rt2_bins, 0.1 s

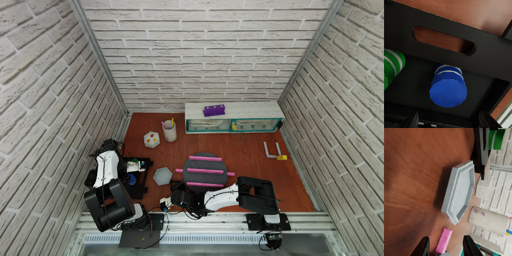R 163 162 49, 67 54 -51, 37 36 86, 33. L 196 406 95, 1 2 -100, -97 -26 -1, 63. Camera -117 65 879, 63 0 -78, 0 -100 0

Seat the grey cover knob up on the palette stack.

0 128 128 128 128 128 128 160 128 128 128 128 128 128 68
